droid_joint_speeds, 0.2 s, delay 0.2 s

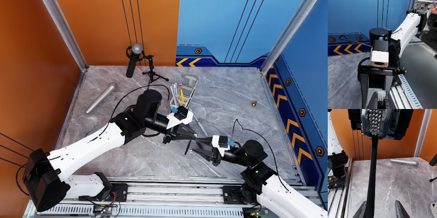R joints 33 35 7 28 -41 -4, 147 -75 207, 27 96 -2, 96 -27 6, 34. L joints -45 75 58 -6 59 16, 145 -47 299, -27 -94 -21, -96 26 7, 8. Camera -98 44 849, 53 1 -85, 2 -100 0

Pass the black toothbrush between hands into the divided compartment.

[-0.67, 0.93, 0.95, -0.46, -0.24, -0.42, 0.63, 0.25, -0.11, 0.26, -0.38, -0.69, -0.19, 1.00]
